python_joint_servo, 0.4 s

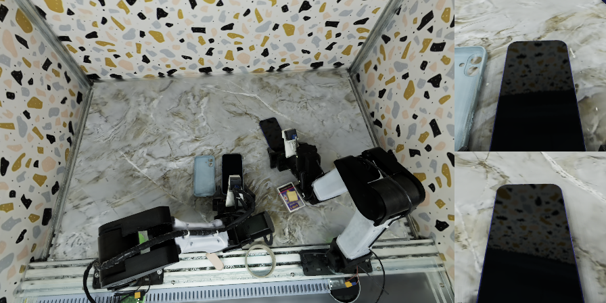R joints 15 108 23 56 1 0, 384 -203 13, 85 21 -48, 25 -97 1, 92. L joints -77 112 52 -5 -60 -59, 227 -12 34, 89 1 -45, -1 -100 -4, 82. Camera -8 10 775, 45 -1 -89, -5 -100 -1
right.servo_j([0.269, 1.892, 0.405, 0.971, 0.010, 0.004])
right.gripper.move(0.092)
left.servo_j([-1.336, 1.950, 0.910, -0.090, -1.051, -1.028])
left.gripper.move(0.082)

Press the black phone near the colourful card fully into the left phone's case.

right.servo_j([0.275, 1.895, 0.409, 0.973, 0.016, 0.002])
right.gripper.move(0.093)
left.servo_j([-1.339, 1.932, 0.919, -0.101, -1.055, -1.032])
left.gripper.move(0.083)
